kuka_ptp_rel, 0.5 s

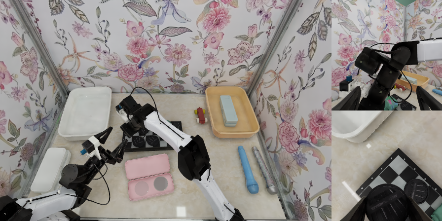R joints 45 139 135 -56 -1 -2, 408 112 119, 33 36 -87, 74 -68 0, 60. L joints -28 65 9 79 11 -6, 265 127 276, 72 -59 37, -64 -77 1, 82. Camera -128 -48 898, 64 -1 -77, 0 -100 1

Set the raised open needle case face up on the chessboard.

R: PTP_REL {A1 -0.02, A2 4.83, A3 -0.45, A4 4.98, A5 -0.08, A6 -0.12}
R: GRIP(47.8)
L: PTP_REL {A1 -0.07, A2 -0.46, A3 0.17, A4 -0.91, A5 -0.06, A6 0.06}
L: GRIP(82.4)
